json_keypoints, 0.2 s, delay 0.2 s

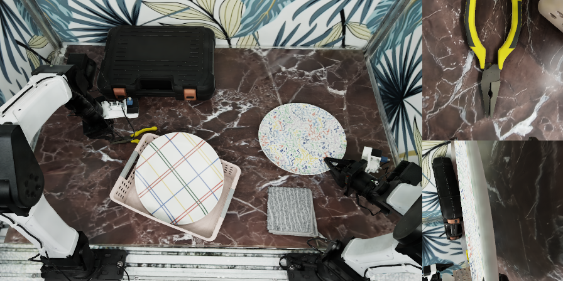R 274 -339 57, 71 58 -39, -31 -24 -92, 5. L 347 280 88, 4 -15 -99, -96 -28 1, 50. Camera -27 -10 800, 44 0 -90, 2 -100 0
{"right": {"points": [188.2, -409.1, 103.7, 277.6, -336.1, 68.3, 269.8, -342.0, 45.4]}, "left": {"points": [342.8, 298.4, 206.9, 313.7, 270.6, 88.6, 380.8, 289.9, 88.2]}}

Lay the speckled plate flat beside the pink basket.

{"right": {"points": [185.2, -406.1, 80.6, 273.7, -334.5, 41.5, 267.3, -339.3, 23.2]}, "left": {"points": [342.7, 298.3, 207.0, 313.8, 270.5, 88.7, 380.6, 289.7, 88.3]}}
